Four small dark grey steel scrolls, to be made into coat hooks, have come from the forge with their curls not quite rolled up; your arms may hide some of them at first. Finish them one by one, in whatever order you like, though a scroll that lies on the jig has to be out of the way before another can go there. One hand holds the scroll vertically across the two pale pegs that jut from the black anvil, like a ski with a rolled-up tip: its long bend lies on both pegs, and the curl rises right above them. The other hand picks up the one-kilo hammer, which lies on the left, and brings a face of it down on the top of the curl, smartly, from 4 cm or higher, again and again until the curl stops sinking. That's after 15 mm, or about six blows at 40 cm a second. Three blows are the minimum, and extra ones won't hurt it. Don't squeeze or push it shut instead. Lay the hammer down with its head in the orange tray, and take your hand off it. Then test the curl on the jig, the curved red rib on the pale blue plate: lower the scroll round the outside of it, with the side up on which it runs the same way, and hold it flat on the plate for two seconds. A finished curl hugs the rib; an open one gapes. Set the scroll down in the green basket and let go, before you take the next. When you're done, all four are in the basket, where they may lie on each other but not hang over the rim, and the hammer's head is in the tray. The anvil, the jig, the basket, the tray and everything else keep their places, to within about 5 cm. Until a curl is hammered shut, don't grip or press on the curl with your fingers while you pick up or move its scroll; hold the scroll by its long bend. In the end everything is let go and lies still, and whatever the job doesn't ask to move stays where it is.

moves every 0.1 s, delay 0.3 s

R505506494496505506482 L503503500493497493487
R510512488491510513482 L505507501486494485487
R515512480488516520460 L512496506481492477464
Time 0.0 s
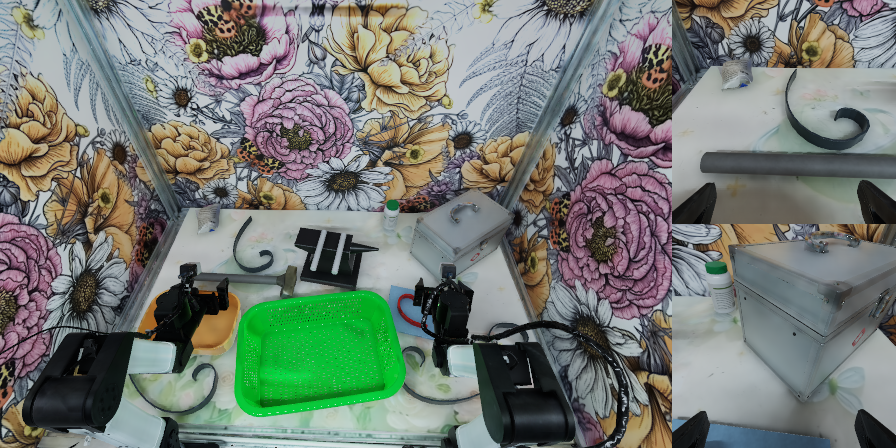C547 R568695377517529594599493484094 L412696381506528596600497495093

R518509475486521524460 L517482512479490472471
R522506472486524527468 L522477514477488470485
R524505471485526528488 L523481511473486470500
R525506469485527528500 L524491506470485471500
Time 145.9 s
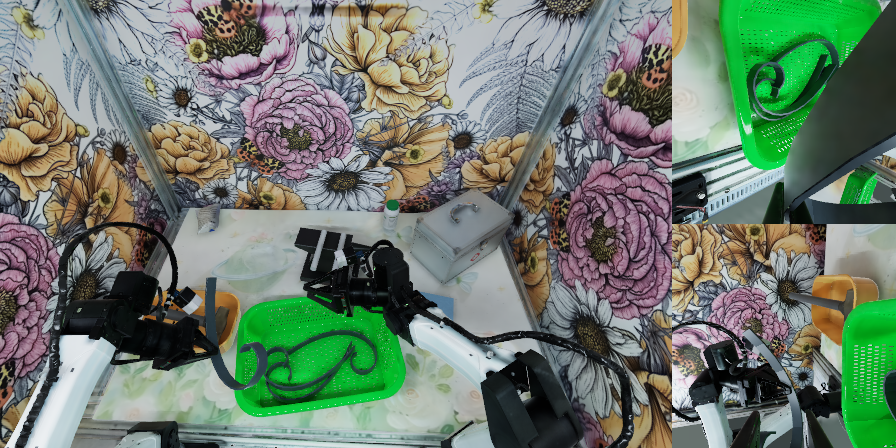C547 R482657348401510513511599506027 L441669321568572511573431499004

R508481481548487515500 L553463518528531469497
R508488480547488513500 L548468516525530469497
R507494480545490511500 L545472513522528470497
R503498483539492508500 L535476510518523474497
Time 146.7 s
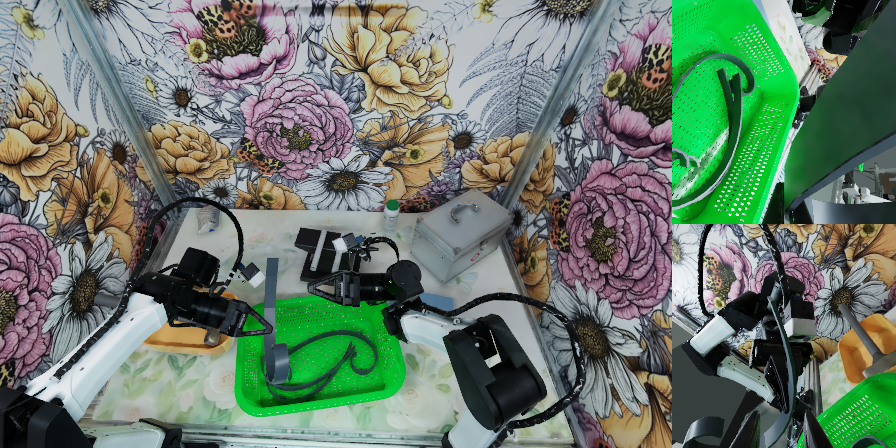C547 R483652345401488492486572568027 L466667329589543485532418453004

R495497493507497502500 L507473501506504488497
R498498496506498502500 L507473501506504488497
R499497497505498502500 L507473502506504488497
R499498496505498502500 L507473502506504488497
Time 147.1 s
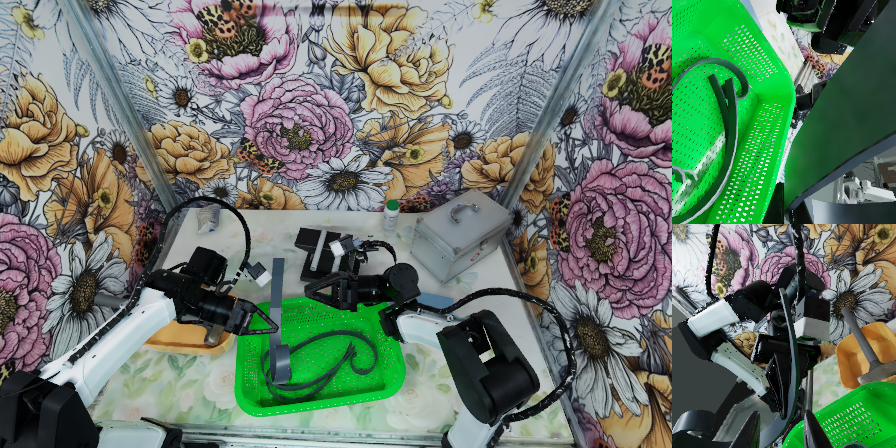C547 R482653344401488489484566573027 L467667329589542484529418451004

R499497496505498502500 L507473501506504489497
R499497496504498501500 L506475501505503489497
R499498496503499501500 L505481500504503491497
R499499497 L503488499502502494497
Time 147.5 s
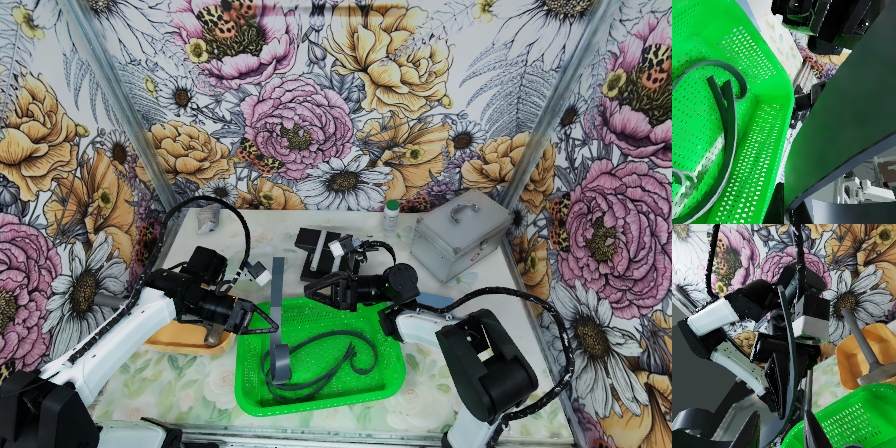C547 R482653344401487489483565574027 L468665330590540484527418449004

R500500498 L502492498501501496497
L501495499
L500498499
hold
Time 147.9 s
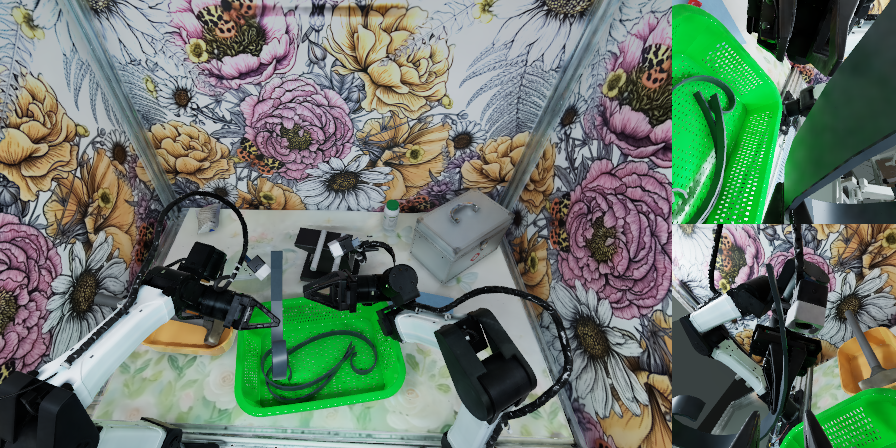C547 R481652343402486488482562576027 L469661330593534483520418446004

hold
hold
hold
hold
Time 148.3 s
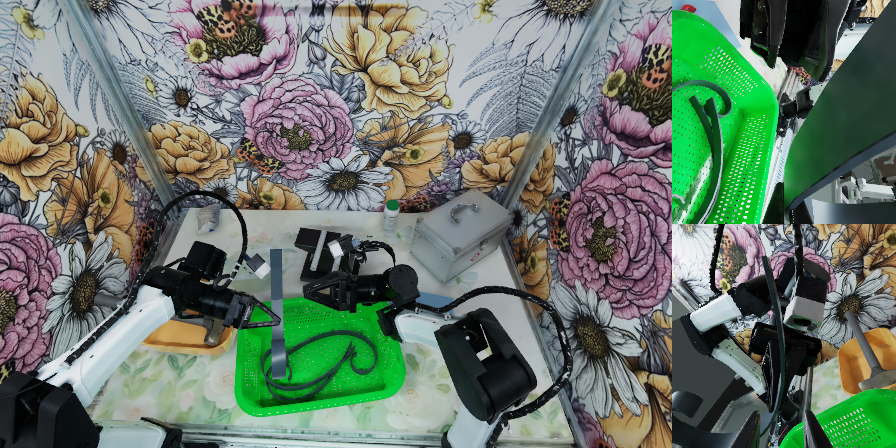C547 R481652343402486487482562576027 L469660330593532483518418446004

hold
L500502500
L500502500
L500503500
R492500502499501499500 L500502500
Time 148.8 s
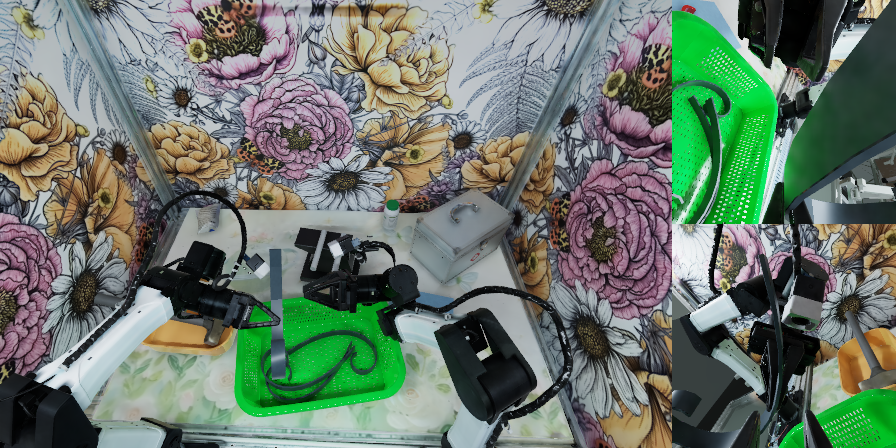C547 R481652343402486487482562576027 L469660330593532483518418446004

R484499504499503499500 L500502500
R474495502 L499502500
R468488502500503500500 L499502500
R469484503 L499502500
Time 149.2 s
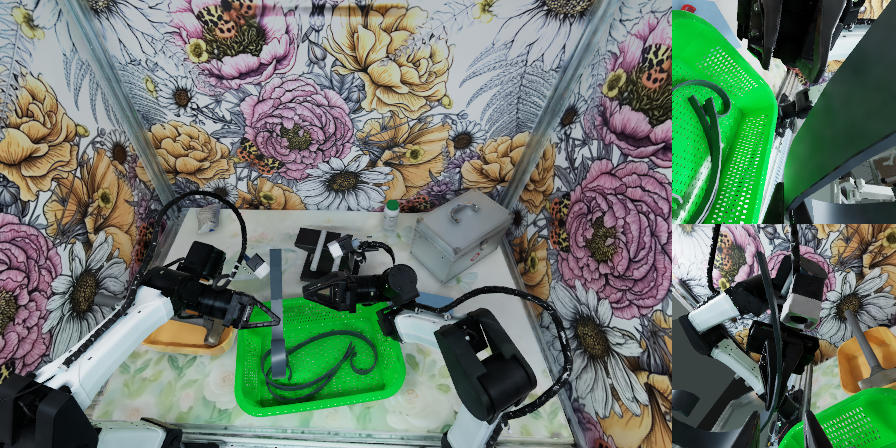C547 R480654343402488487482564575027 L469660330593532483518418446004

R472484503502502501500 L499502500
R480488503 L499502500
R485490502501501501500 L500502500
R491493503 L500502499
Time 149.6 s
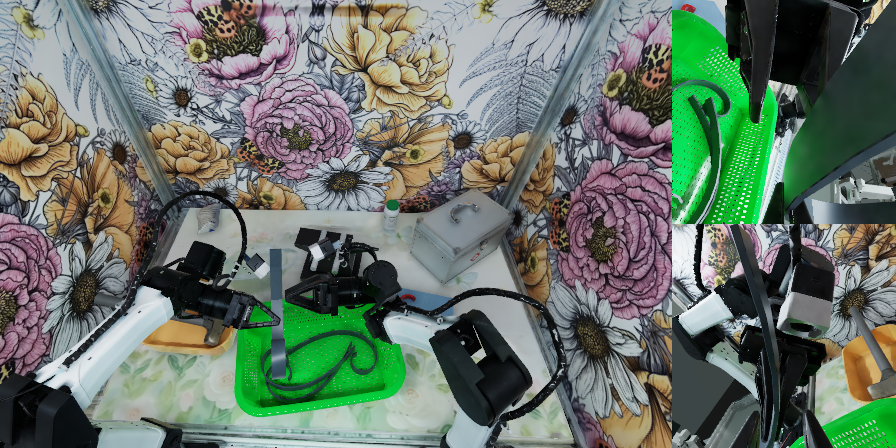C547 R470652341402488486482564575027 L469660330593532483518418446004

R494494505 L500502500
R496494506
R497493506
R497494505
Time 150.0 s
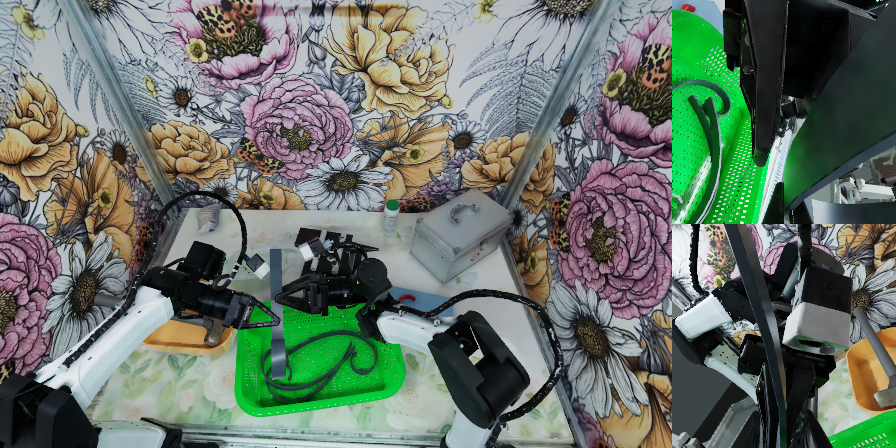C547 R467651340402489486482564574027 L469660330593532483519418447004

R497494505
R498495504
R498498503
hold
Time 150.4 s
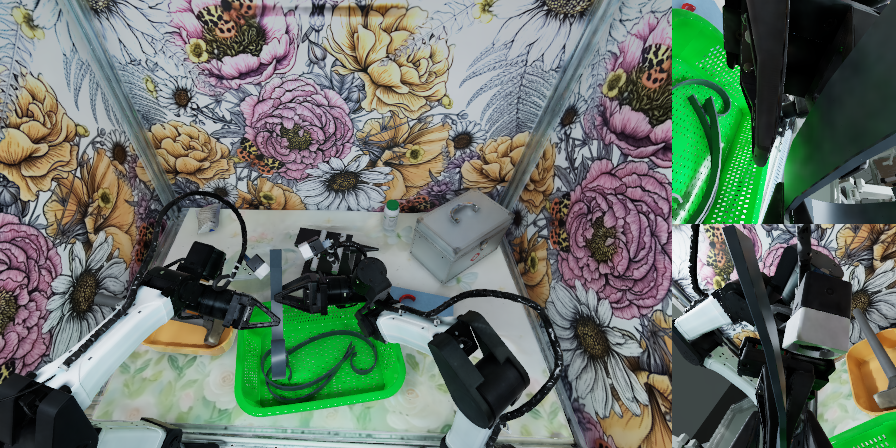C547 R467650341402488486482564575027 L469660330593532483519418447004

hold
hold
hold
hold
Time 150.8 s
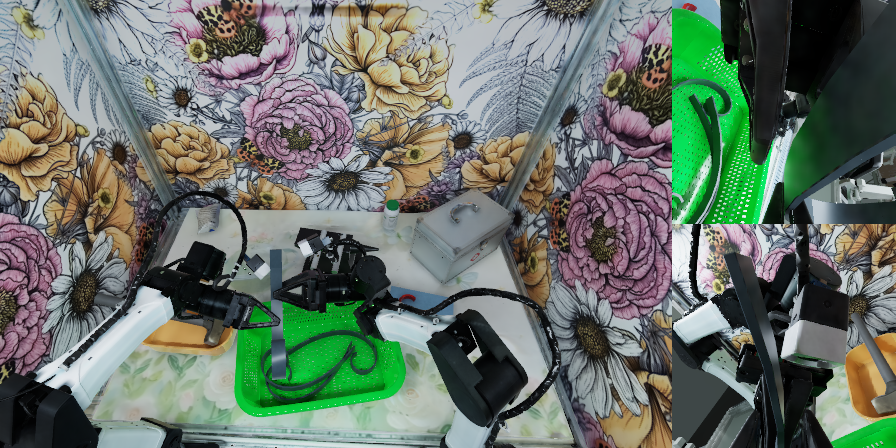C547 R466650342402488487482564575027 L469660330593533483519418446004

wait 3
R500499499500499500472
R500499499500499500472
R501499499500500500489
hold
hold
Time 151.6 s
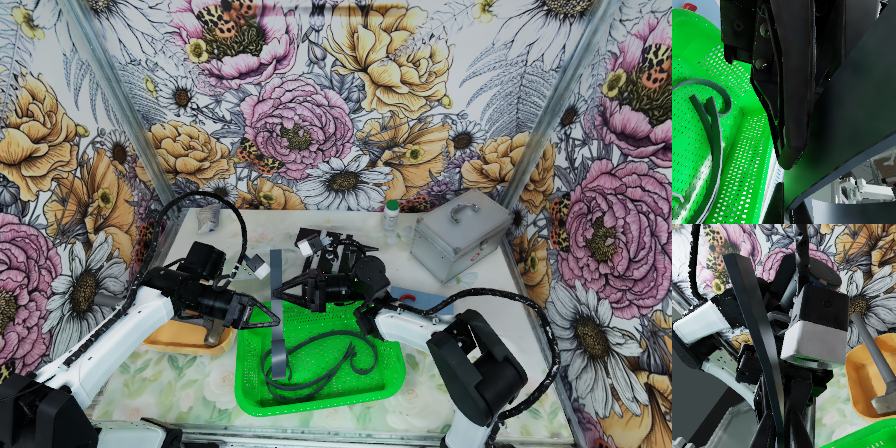C547 R466650341402488487482563575003 L469661330593533483519418446004

hold
R501495500500500501497 L500500500500500500537
R501491500501501502497 L500500500500500500537
R501491500 L492500497501502501525
R501491500 L484499495503503502500
R501491500 L473499498498501507500
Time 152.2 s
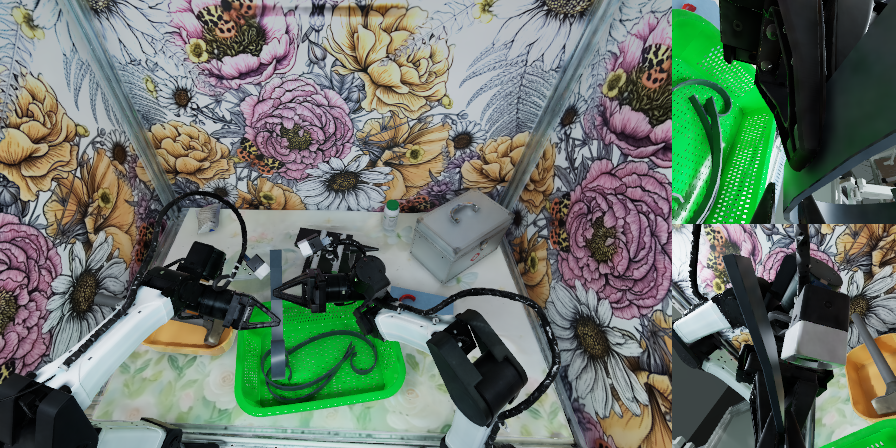C547 R466650341402488487482563575004 L469660330593532483518418446038

R501491500 L466501503491498511500
R505489511498509504497 L465509505480493519511
R509487521495518505497 L467517503472490526511
R518488532492529507497 L470521501468487531508
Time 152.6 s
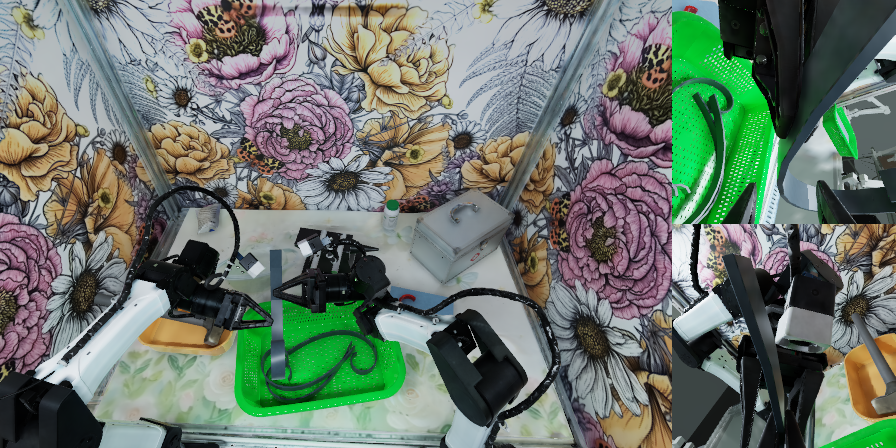C547 R466650341402488487482563575004 L463658331593534484520419445039

R528489537490536508497 L471523503467485533500
R535490540489540508497 L470525504468482534500
R539490543490542508497 L469526506468479534500
R543492545490543508497 L467526507470477535500
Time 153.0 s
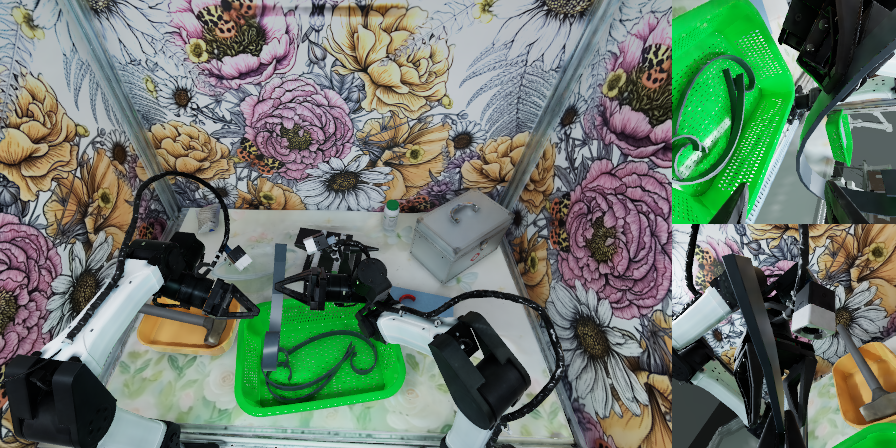C547 R469650347401485506495567574004 L456660335585550485543416467051

R546495545490544507497 L466525508472475534500
R549497544490544507497 L465525509475474534500
R550497541491544506497 L464525509476472534500
R551497538493543506497 L462524511478471534500
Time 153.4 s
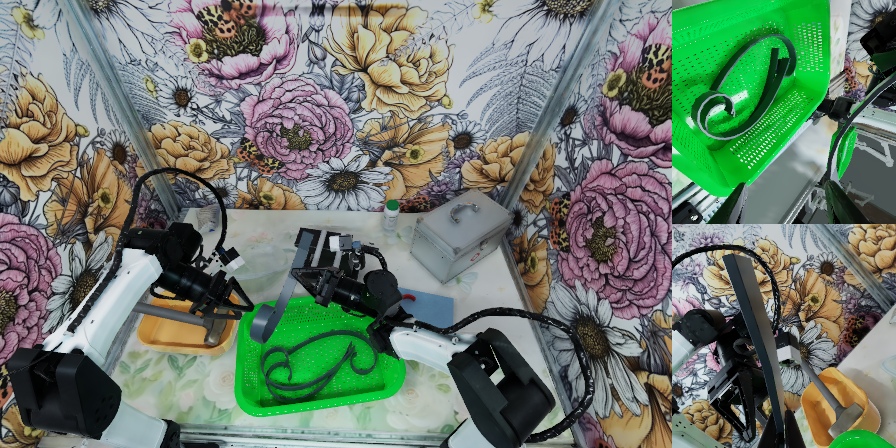C547 R478651358412485545520574564004 L449664338571569486569428496051

R551496535494543506497 L462523512481469533500
R550497530495542505497 L461523511483468533500
R551495528496542505497 L461522512485467533500
R551492526498542504497 L460521514488466532500
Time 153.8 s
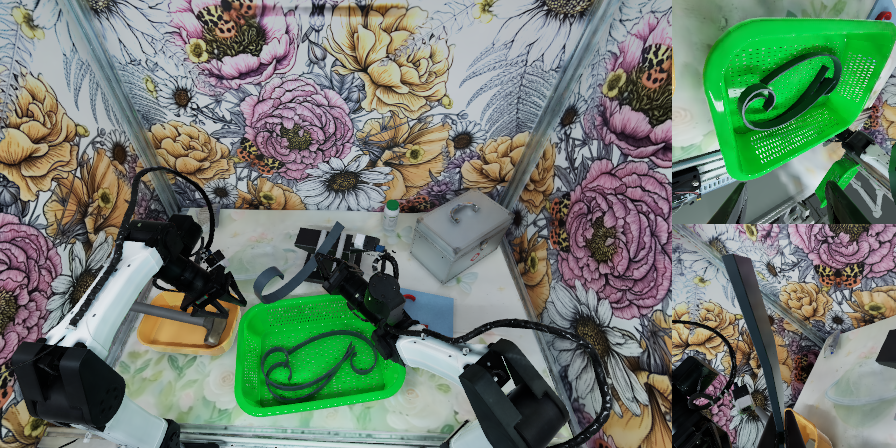C547 R490654370439492579543580542004 L442669342554584490582450527051

R550488526499542504497 L460520516490466532500
R545485526501541504497 L459519515493465532500
R541486524501540504497 L459518516495465532500
R535489521503535505497 L459517516497464531500
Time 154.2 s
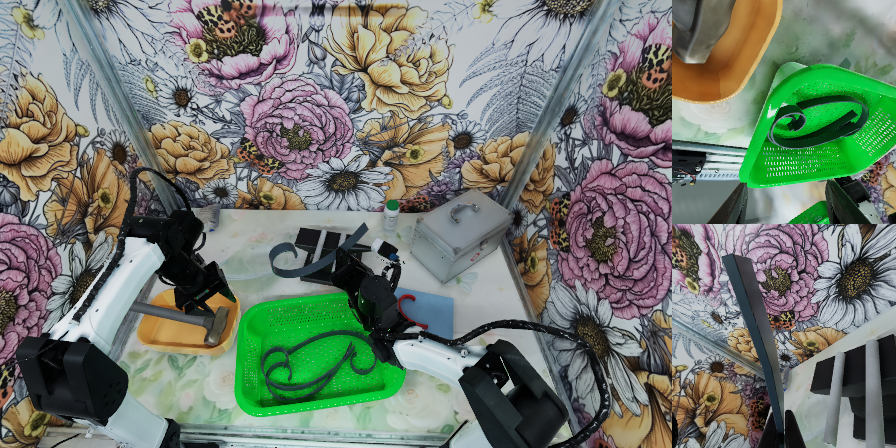C547 R503659378474500597558580515004 L433673346534594494579475557051

R529491518504531505497 L458517517499463531500
R519498513505522506497 L457516517501462530500
R511503509506514507497 L457516516503462530500
R504506505507506507497 L458516515505463529500
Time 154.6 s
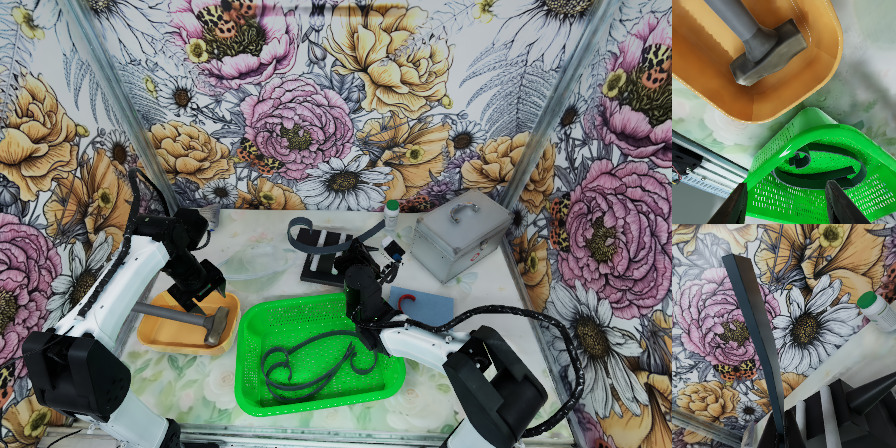C547 R513661386509503600562578492004 L426677351513599499560493580051

R499505503507502507497 L459518514506464529500
R499499501506500506497 L463522512505469526500
R500496499505499505497 L466525511505474523500
R501493498505499505497 L473527503500483518500
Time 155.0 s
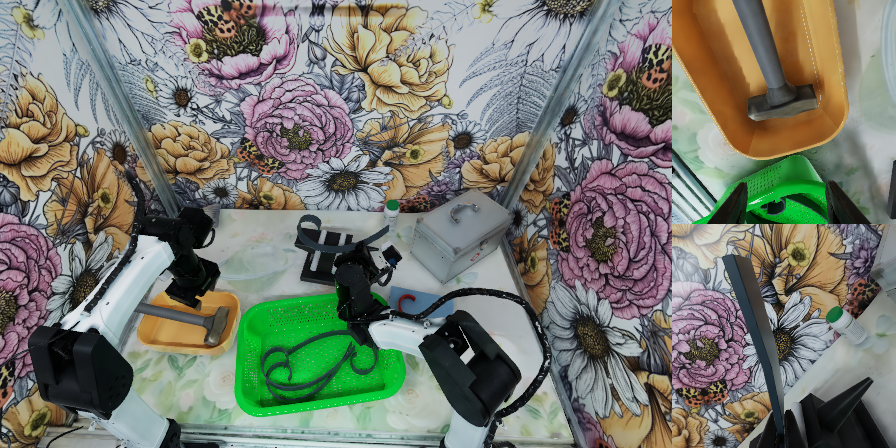C547 R515668388520504598563576484004 L418680356492600506530496595051

R501492498505499505497 L479526496496491514500
R500492498505499505497 L483518494495496512500
R500491498505499505497 L485512495496498511500
R501491498505499505497 L486507496496498510500
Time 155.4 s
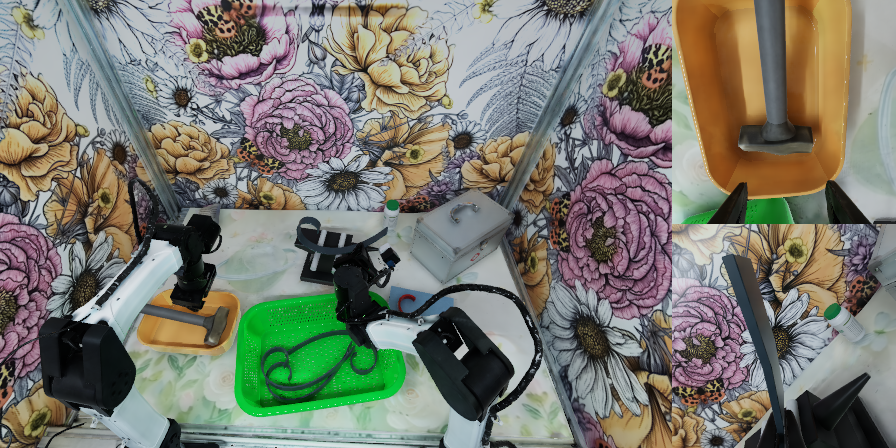C547 R515670389520505598563576483004 L413687358480598507512495599051

R500491498505499505497 L486506496496499510500
R500491499505499505497 L486506495495499510500
R500491499505499505497 L486506495495499510500
R499492500504499504497 L488505494496499508500
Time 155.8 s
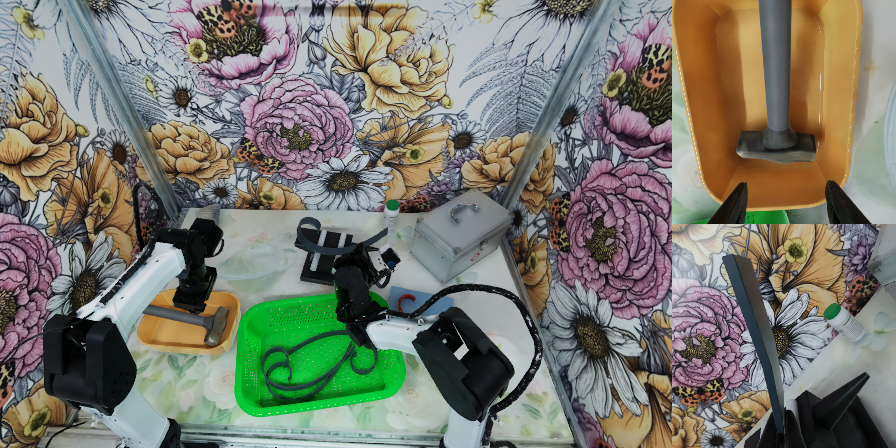C547 R515670388520504598563576484004 L413689358479598507511495599051

R499495500502500502497 L490502494497500507500
R500497500 L493500495498500505500
L496498497499500503500
L498499498
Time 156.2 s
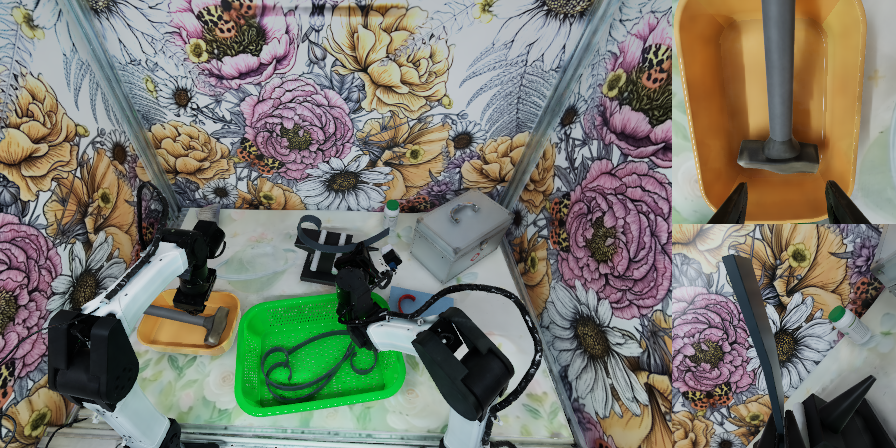C547 R515668388520501598560579487004 L411690358473596504510499599051

hold
hold
hold
R499500500501500502497 L499507507503501499500
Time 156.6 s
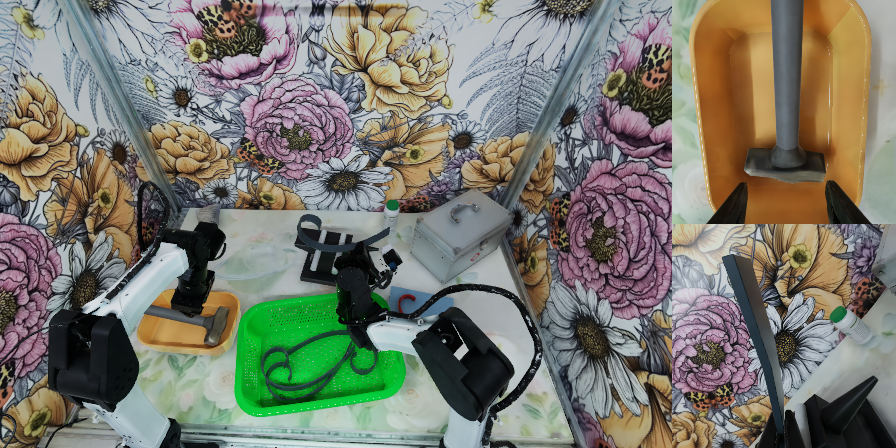C547 R515668388520501598560579487004 L409690357470595503510500599051

R499500500503499503497 L498514514506502499500
R499506499503499503497 L494526516507502500500
R499513499503499503497 L490533518508502500500
R499523499 L487536516507501500500
R499529499 L486536514506501500500
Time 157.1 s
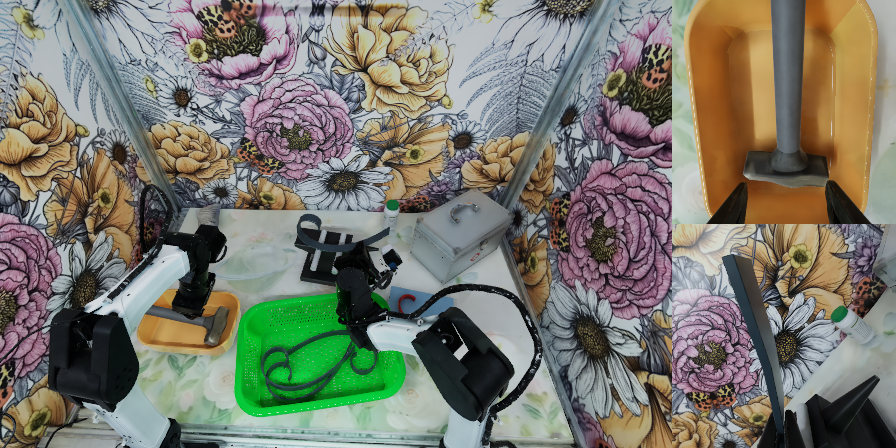C547 R515666388520499598558581489004 L409694357470595504511500599051

R500527499499500499497 L489531513504501500500
R500522499 L491527510503501500500
R501517499499500499497 L493519507502501500500
R501516499498500499497 L493514503501501500500
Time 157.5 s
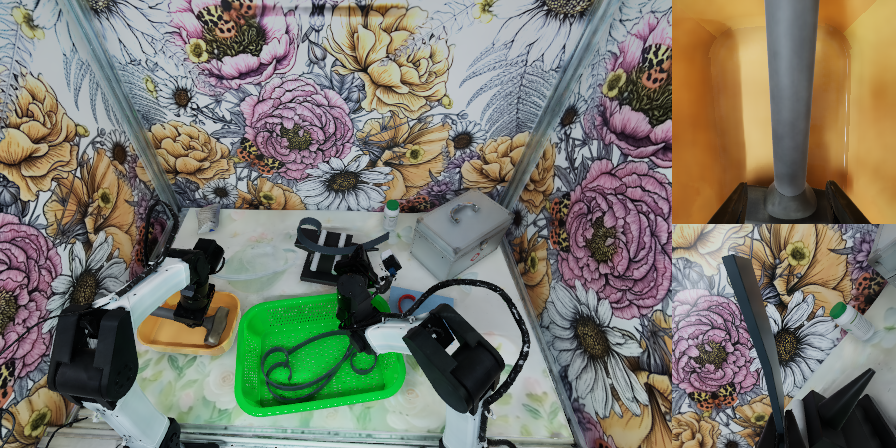C547 R514673388520499598558581489004 L405707357470595504510499599051

R501513499 L495508504
R501512499 L496504505
R501512499 L498502506
R501512499 L498502505
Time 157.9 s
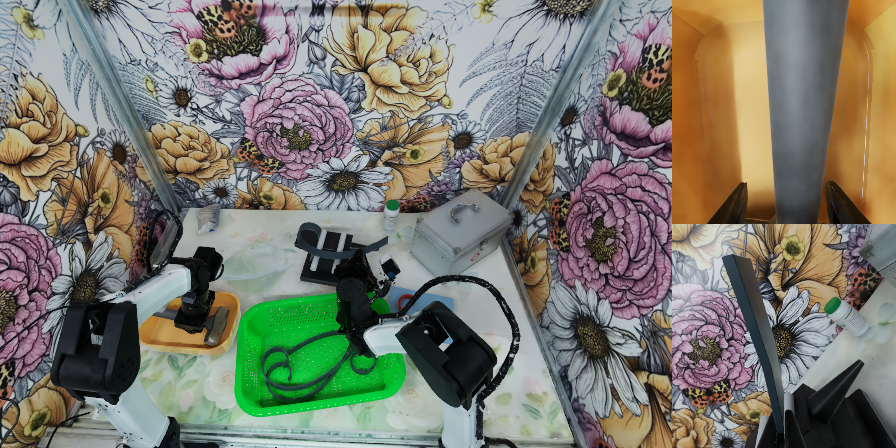C547 R514675388520499598558581489004 L404712356470595503510500599051

R501512499 L498502505
R501512499 L498502505
R501510499 L498501503
R500506500 L498501502
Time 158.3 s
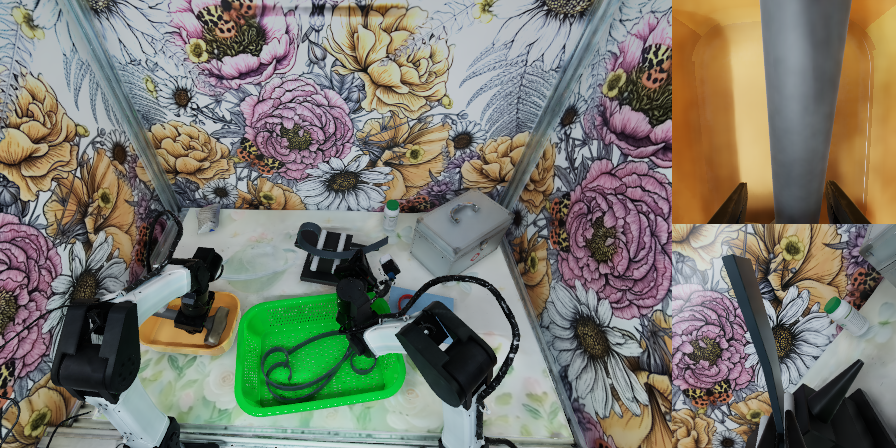C547 R514675388519499598558581489004 L404712357470595504511500599051

R500502500
R500502500
R500502500
R500502500
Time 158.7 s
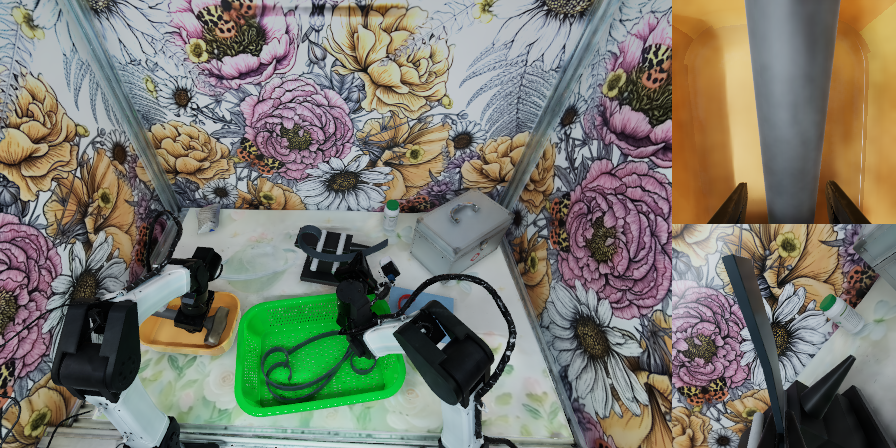C547 R514677388519500598558581489004 L403712358470595505511499599051

R500502500
R500502500
R500502500
R500502500
R500502500
hold
L500499500500499500460
L500499500500499500460
L500499500500499500466
L500500499499500500474
